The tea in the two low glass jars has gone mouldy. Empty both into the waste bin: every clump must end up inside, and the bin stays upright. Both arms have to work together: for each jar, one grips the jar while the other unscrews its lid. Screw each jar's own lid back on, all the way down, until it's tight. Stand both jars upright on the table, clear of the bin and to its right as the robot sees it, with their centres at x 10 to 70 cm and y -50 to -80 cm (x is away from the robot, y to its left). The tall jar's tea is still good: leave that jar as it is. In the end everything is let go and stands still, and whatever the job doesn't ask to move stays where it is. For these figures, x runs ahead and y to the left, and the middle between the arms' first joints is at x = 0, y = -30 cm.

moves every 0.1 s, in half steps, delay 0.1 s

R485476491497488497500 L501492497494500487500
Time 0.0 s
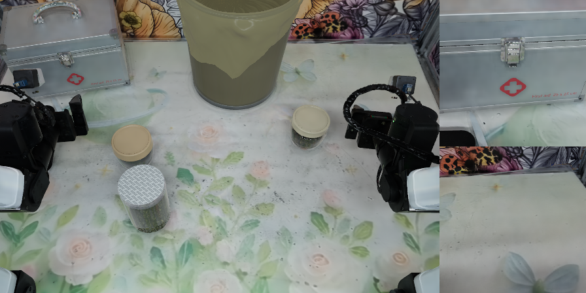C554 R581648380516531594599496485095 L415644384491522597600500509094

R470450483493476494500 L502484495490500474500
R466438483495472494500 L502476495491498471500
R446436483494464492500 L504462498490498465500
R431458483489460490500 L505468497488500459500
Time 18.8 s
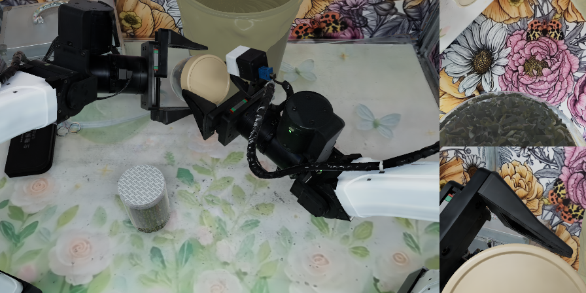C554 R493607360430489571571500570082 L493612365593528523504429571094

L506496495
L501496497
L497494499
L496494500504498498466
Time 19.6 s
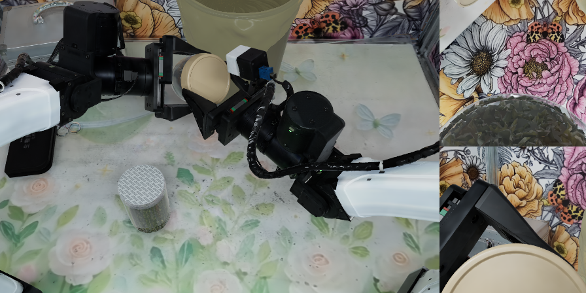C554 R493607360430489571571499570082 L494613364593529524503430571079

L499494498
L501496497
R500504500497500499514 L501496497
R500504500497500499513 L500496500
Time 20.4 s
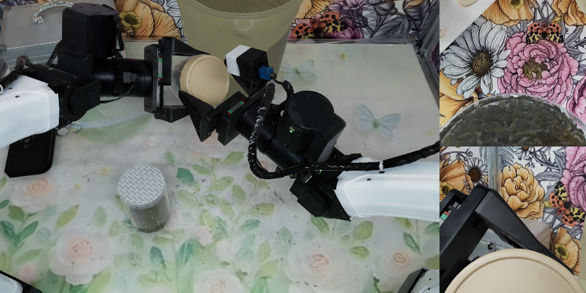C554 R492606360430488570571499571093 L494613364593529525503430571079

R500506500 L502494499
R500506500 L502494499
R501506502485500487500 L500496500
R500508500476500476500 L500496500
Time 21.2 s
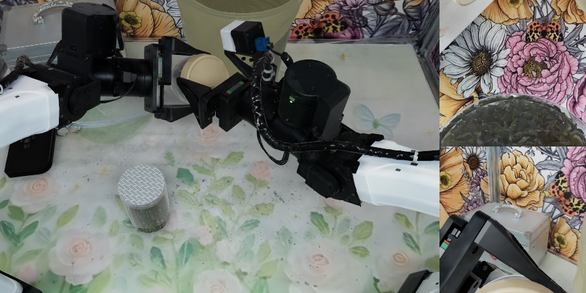C554 R492599360429502571571500571093 L494613364593528525503429571079

R508568494446500445500
R513564490447500447500
R513564490447500447500
R513574490444500446500
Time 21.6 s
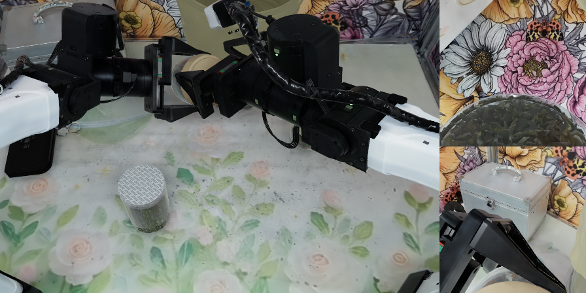C554 R492598361433528568571500570093 L494613364593528524503429571079

R515578489456500457500
R516574488467500467500
R517564485477500478500
R510546493484500485500
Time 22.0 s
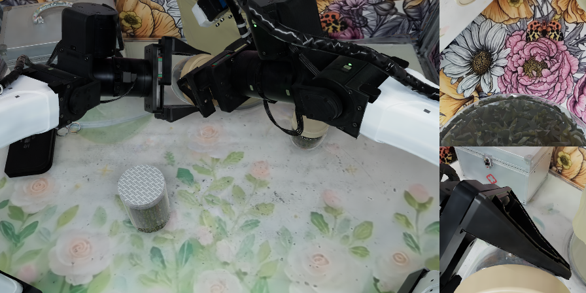C554 R493603360439550562571500570093 L494613364593528524503429571079

R505528497491500491500
R503520501495500494500
R501516502496500495500
R501510502
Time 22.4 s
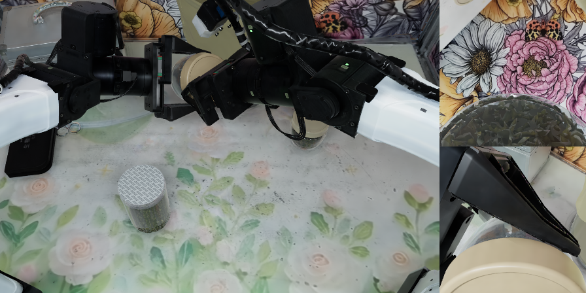C554 R494607359441555560571500570093 L494612364593528524503429570079

hold
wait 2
R498496501
hold
hold
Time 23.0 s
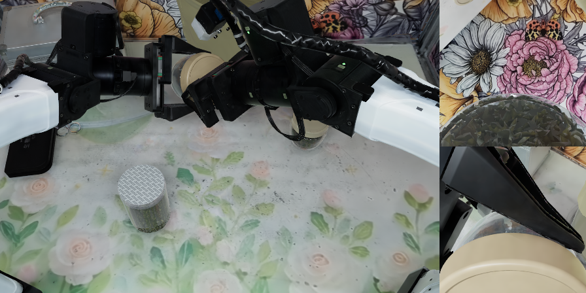C554 R494608359442556559571500570093 L494612364593528524503429570079

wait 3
R497498503
R493496508
R494496505
R496498502
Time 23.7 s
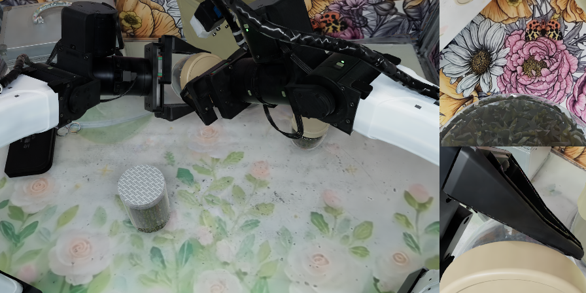C554 R493607360442556559571500570093 L494612364593528524503429570079

hold
hold
R502500499500500500468
R502500499500500500468
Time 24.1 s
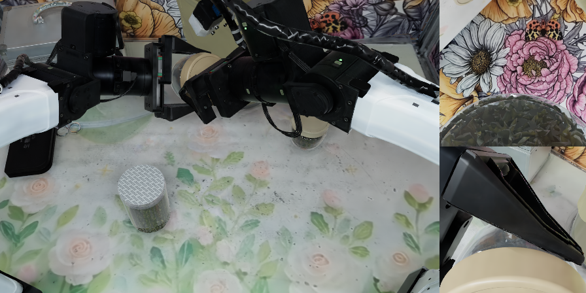C554 R493607360441556559571500570088 L494612364593528525503429570079

R502500499500500500480
R502500499500500500480
R503500501500500500480
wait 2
R499502498525476473490
R500502500551452448490
R500502500571432425490
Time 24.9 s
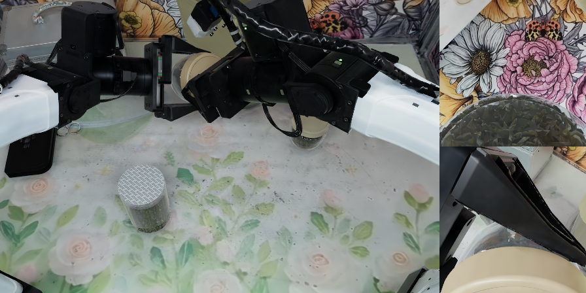C554 R493607360441556559568494573082 L494612364593528525502429570079

R498502501584422415490
R498502501588418409490
R498502501591414405490
R499502503593414405490
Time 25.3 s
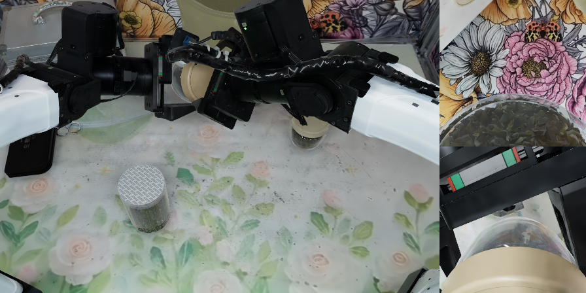C554 R493607360442557558527447580082 L494612365593528525502429571079

R497502503594414404490
R497502503569436431490
R499502503543460456490 L500500496
R500502504523480478490 L502500495
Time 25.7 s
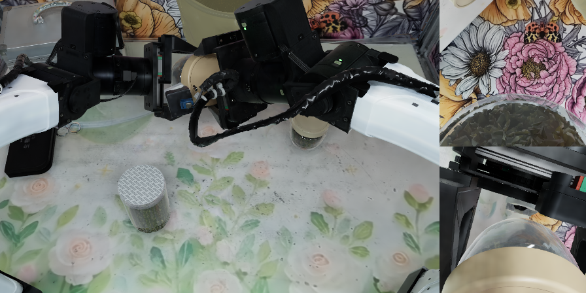C554 R493608360442558558474420554082 L494612365593528526502429570079

R497502503512490488490 L500500496
R497502503506496495490 L500500496
R497502503
R500502504 L502500495
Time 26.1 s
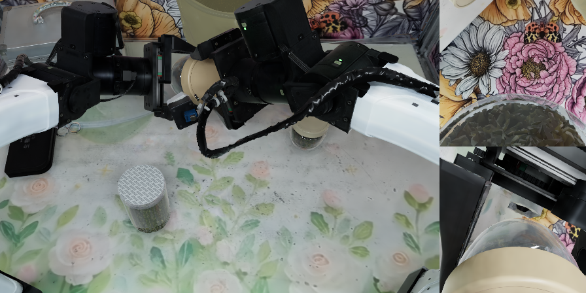C554 R493608360442558558465419546082 L494612365593528526502429570079

R500502504 L501500497
R499502503
R497502503
hold
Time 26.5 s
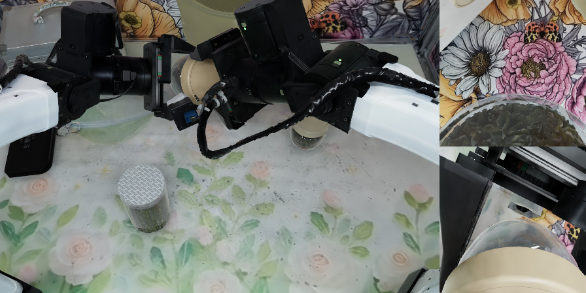C554 R493608360442558558464418545082 L494612365593528525502429571079

hold
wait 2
R513490485
R526478470
R543462454
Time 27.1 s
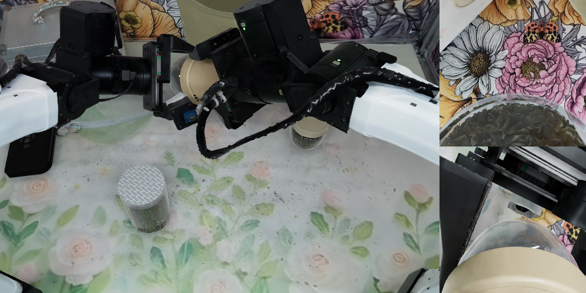C554 R492607360442557558464418545082 L494612365593528525502429570079

R560448439
R563448440 L499504503
R558454445 L497506508499494503490
R541482459496500495490 L496480524504486505490
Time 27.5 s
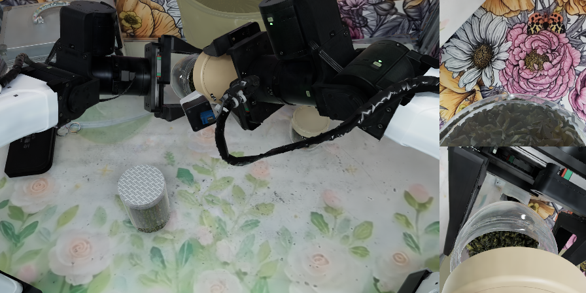C554 R499599354441555560466416543082 L494611363594526522504429570079

R525498473493500494490 L495452537510480507490
R516504482493500494490 L498430547514478507490
R515500484 L496416554518476505490
R514496487 L495420555516474506490
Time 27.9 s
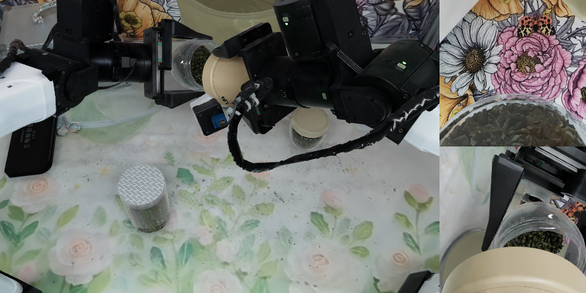C554 R501599351442556559465418545082 L495603367593526527501425566079

R512494488 L494434553510474508490
R510490489 L494442558509472509490
R507486492 L495448566509472509490
R504486494 L495458571507472510490
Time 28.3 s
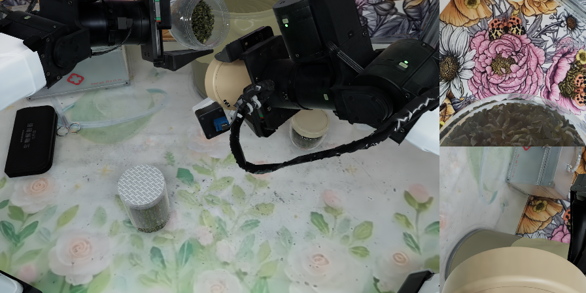C554 R502600350443559558464419546082 L495587372590522537496418558079

R501492497 L495464579509470509490
L495466586509468511490
L496468588511470510490
L496474597513468509490
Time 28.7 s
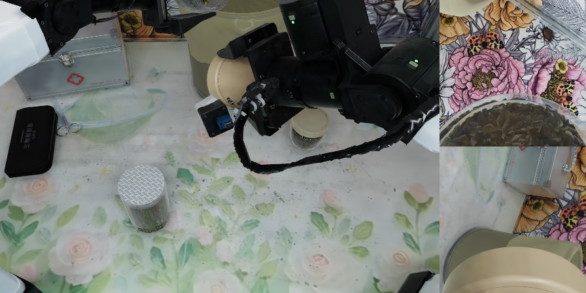C554 R503598349443558558465418546082 L496578381586521547493414551079

L494480602515468509490
L493488604512468508490
L494496611514470507490
L493500613514470507490
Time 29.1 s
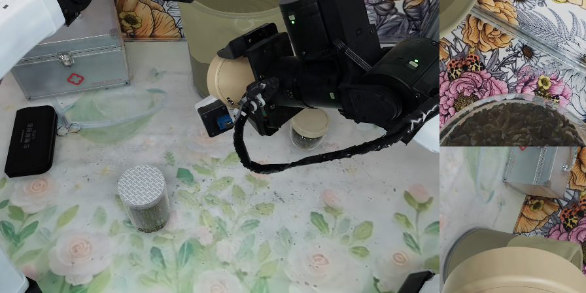C554 R503598349443558558465418546082 L497572393580518556490410543079

L492502612514470507490
L491504614516470506490
L488506613516468506490
L485506610516470506490
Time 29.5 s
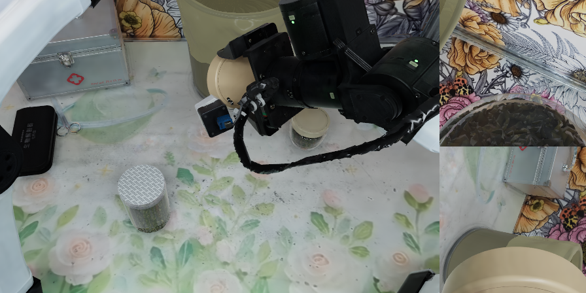C554 R503598349443558558465418546082 L500571407576516563489407536079

L481508588513474505490
L479508578511476504490
L477506570510476502490
L481500568510478502490
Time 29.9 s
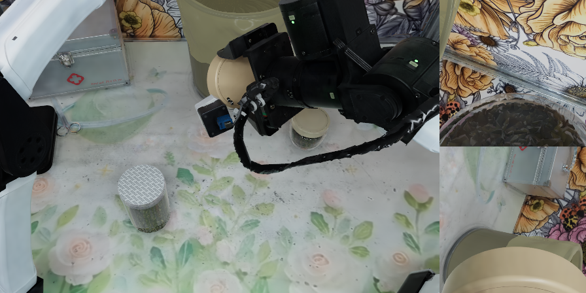C554 R503598349443558558465418546082 L501572417571514569489405530079

L481506564508478503490
L480510558505480502490
L479516554503480503490
L480516551503482503490
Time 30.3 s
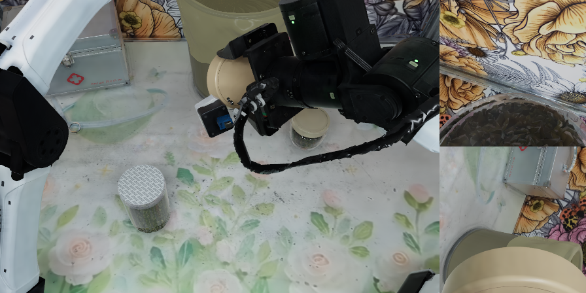C554 R503598349443558558465418546082 L501571422569510572488404525079

L479516549503482503490
L479516549503482503490
L477516546501482502490
L477516541532486536490
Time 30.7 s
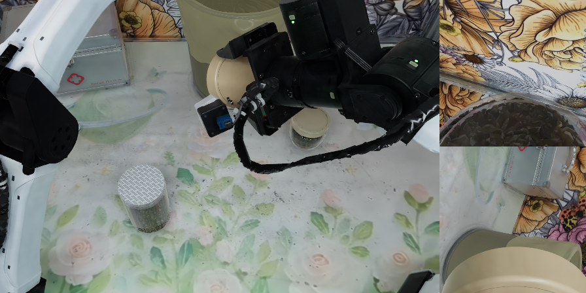C554 R503598349442557558465418546082 L501571426567509574488403523079

L477518535559490572490
L477518532584494602490
L477516531597496616490
L478516530603498624490
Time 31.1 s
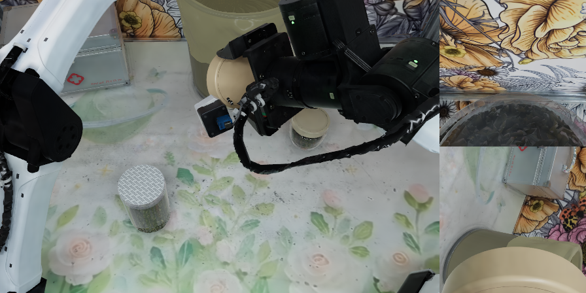C554 R503598349442557558465418546082 L501571427566509574517402496079

L478516530607498627490
L478516530608498629490
L478516530610498630490
L478516530579496596490
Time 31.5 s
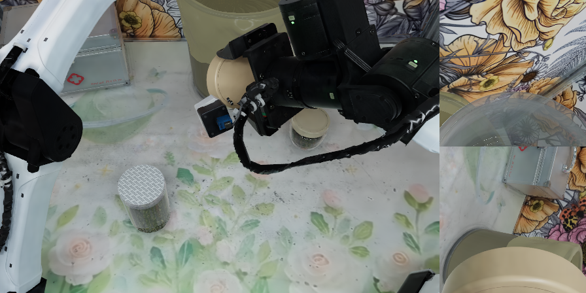C554 R503598349442558558465418546082 L501571427567508574563441450079

L478516530549492559490
L478516530525490530490
L480516529514488516490
L480516529506488508490
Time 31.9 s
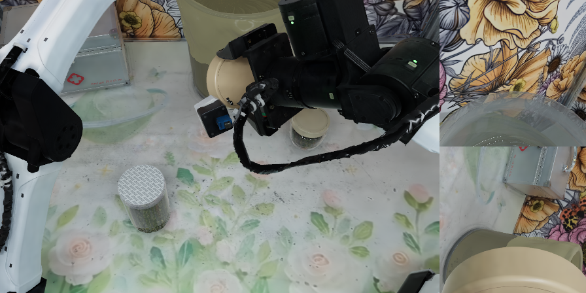C554 R503598349443558558465418546082 L500571427567508574574478436079

L480516529503488503490
L482516528501488502490
L489514523500490500490
L495512513
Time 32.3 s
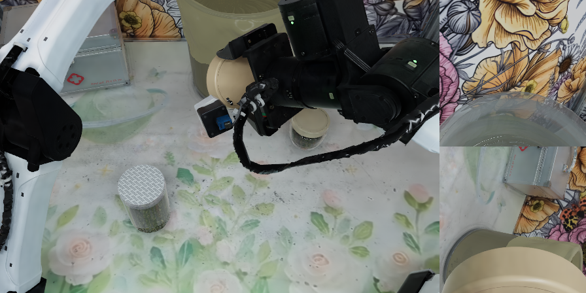C554 R503598349443558558465418546082 L498572430563509577577482439079

L502502504
L503490497
L504490494
L504492494
